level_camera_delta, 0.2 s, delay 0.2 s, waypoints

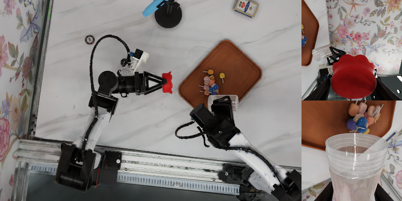R 295 1201 93, 40 73 55, -22 -51 83, 61. L 48 1075 158, 100 0 4, 0 -100 0, 70. Camera 1333, 1 100 9, 100 -1 0

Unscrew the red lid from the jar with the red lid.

R432497482482490545459 L500499499501499499459
